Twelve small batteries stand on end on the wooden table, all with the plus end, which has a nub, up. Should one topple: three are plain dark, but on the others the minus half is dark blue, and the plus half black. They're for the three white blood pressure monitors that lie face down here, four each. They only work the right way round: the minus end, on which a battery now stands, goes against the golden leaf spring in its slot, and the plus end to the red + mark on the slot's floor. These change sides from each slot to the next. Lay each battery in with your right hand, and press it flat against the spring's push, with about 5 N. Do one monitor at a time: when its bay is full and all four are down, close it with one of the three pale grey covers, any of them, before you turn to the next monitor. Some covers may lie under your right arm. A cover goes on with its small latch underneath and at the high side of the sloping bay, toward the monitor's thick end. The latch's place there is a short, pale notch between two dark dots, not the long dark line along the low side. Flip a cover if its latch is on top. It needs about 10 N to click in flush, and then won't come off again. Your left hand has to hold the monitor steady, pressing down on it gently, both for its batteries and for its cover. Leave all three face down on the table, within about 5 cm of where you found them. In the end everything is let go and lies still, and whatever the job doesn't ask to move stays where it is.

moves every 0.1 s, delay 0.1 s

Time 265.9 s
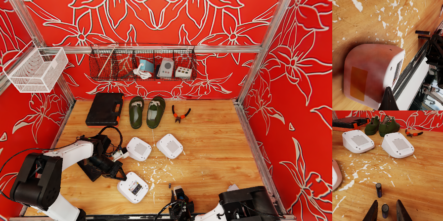C548 R508706314478530593597498523025 L451703326565570472565429474000

R499510499 L494510498500501505500
R499510499 L494510498500501505500
R498509499 L494510498500501505500
R499507499 L494510498500501505500
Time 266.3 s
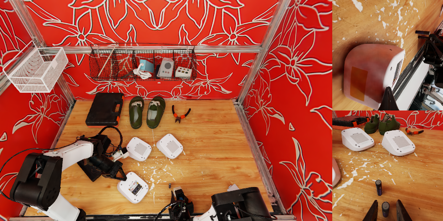C548 R507709314478530593597498523025 L451703326565570472565429474000

R499505499 L494510498500501505500
R499503499 L494510498500501505500
R499503499 L494510498500502505500
R500503499 L494510498500501505500
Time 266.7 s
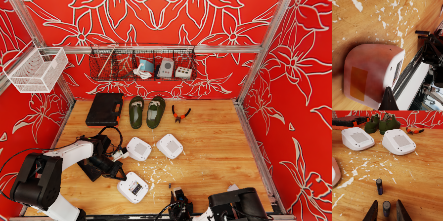C548 R507709314478530593597499523025 L451703326565570472565429474000

R500503499 L494510498500501505500
R500503500 L494510498500501505500
R499502499 L494510498500501505500
L494510498500501505500
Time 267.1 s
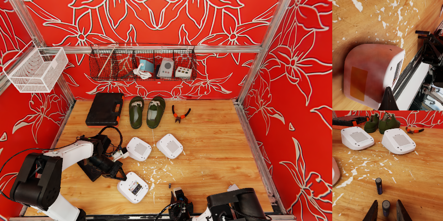C548 R507710314478530593597500523025 L451703326565570472565429474000

L494510498500501505500
L494510498500501505500
L494510498500501505500
R500500500500499499475 L494510498500501505500
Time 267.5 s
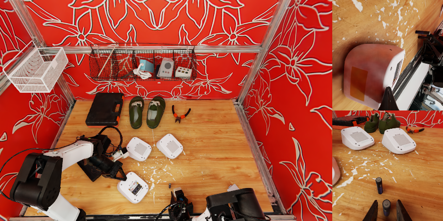C548 R507710314478530593597500523025 L451703326565570472565429474000

R500500500500500499475 L494510498500501505500
R500500500500500499490 L494510498500501505500
R500500500500500499491 L494510498500501505500
R500500500500500499491 L494510498500501505500
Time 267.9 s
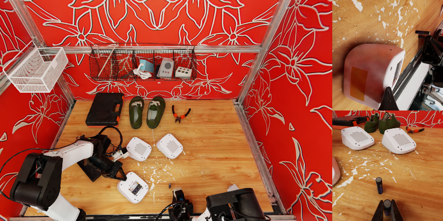C548 R507710314478530593597500523009 L451703326565570472565429474000

R500500500500500499491 L494510498500501505500
R500490500 L494510498500501505500
R499480500 L494510498500501505500
R498476500500494494491 L494510498500501505500
R496477500499489488491 L494510498500501505500
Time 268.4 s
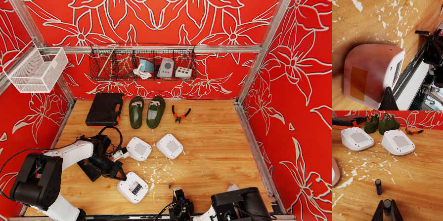C548 R507707314478530593597499524009 L451703326565570472565429474000

R496484500500485480491 L494510498500501505500
R494489500499483475491 L494510498500501505500
R489493500499482473491 L494510498500501505500
R485494500499480473491 L494510498500501505500
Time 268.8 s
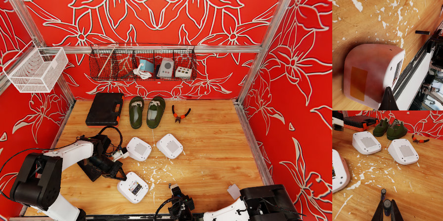C548 R505699314471533590593487535009 L451703326565570472565429474000

R480496499498479474491 L494510498500501505500
R475495498498479475491 L494510498500501505500
R471494497498479477491 L494510498500501505500
R471495497498478478491 L494510498500502505500
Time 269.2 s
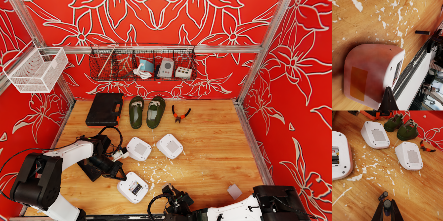C548 R502698315466541585579464549009 L451703326565570472565429474000

R472497497497478478491 L494510498500501505500
R472499497497478478491 L494510498500501505500
R471499497497478478491 L494510498500501505500
R472501496497478478491 L494510498500501505500
